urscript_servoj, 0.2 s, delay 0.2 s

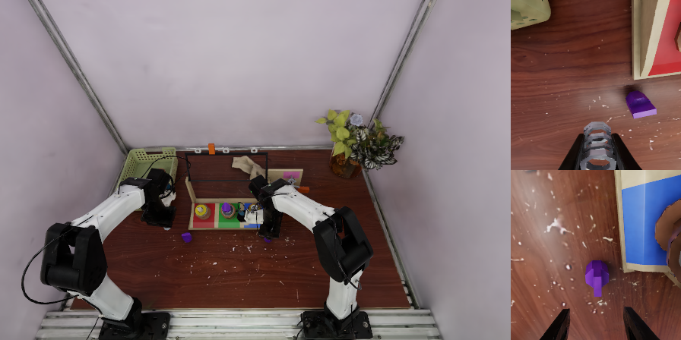R joints 35 105 78 -61 -1 -45, 282 -114 79, 1 1 -100, 98 -18 1, 49. L joints -9 96 69 -61 -1 -1, 302 258 95, 6 1 -100, -15 -99 -2, 25. Camera -112 -68 900, 63 0 -77, -1 -100 -1
servoj([0.6067, 1.8324, 1.3560, -1.0605, -0.0149, -0.7924]) # right
rq_move(119) # right
servoj([-0.1548, 1.6697, 1.2122, -1.0608, -0.0231, -0.0187]) # left
rq_move(186) # left

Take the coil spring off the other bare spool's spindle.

servoj([0.6656, 1.6793, 1.4402, -1.1732, 0.0634, -0.5595]) # right
rq_move(118) # right
servoj([-0.1118, 1.7669, 1.0810, -0.8910, -0.0085, 0.1036]) # left
rq_move(255) # left
